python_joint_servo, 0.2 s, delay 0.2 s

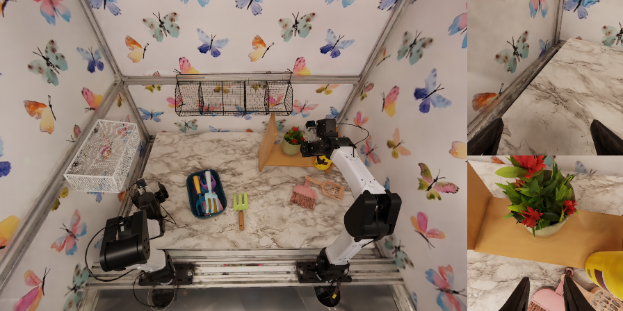R joints 2 98 91 -45 -2 -5, 454 -286 222, 60 6 -80, 11 -99 1, 35. L joints 16 85 11 56 -10 -5, 325 425 101, 85 43 -30, 45 -89 2, 93. Camera -110 51 902, 62 -1 -79, -1 -100 0
right.servo_j([0.036, 1.715, 1.584, -0.783, -0.028, -0.090])
right.gripper.move(0.035)
left.servo_j([0.276, 1.491, 0.200, 0.984, -0.182, -0.092])
left.gripper.move(0.093)

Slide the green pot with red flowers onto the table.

right.servo_j([-0.065, 1.882, 1.834, -0.783, -0.161, -0.208])
right.gripper.move(0.036)
